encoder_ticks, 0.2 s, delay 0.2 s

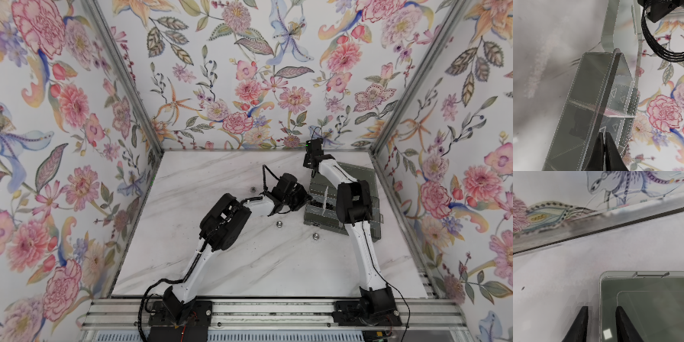R joints 12 154 131 -26 19 20, 656 -232 26, 66 -20 -72, -29 -96 1, 27. L joints -43 137 93 12 22 -77, 418 -168 61, 33 -81 -48, 17 -45 88, 4. Camera -126 57 890, 64 0 -77, 0 -100 0
2182,3798,3542,1747,2265,2281,27,1559,3604,3111,2186,2302,1168,4

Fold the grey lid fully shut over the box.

2182,3800,3537,1750,2264,2280,28,1559,3609,3097,2191,2300,1173,4
